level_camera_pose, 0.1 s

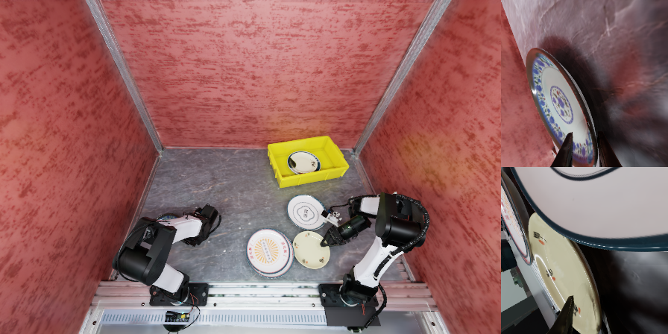R 319 868 301, -69 68 -26, 64 74 21, 23. L -294 866 342, -68 69 24, 65 73 -24, 24. Camera 889, 1 77 64, 100 -1 0
R580717325431568474564574521023 L426717335432569524565573476024

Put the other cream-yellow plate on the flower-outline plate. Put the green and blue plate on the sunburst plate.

R580717326432569475565573523000 L426717335432569525565573476000
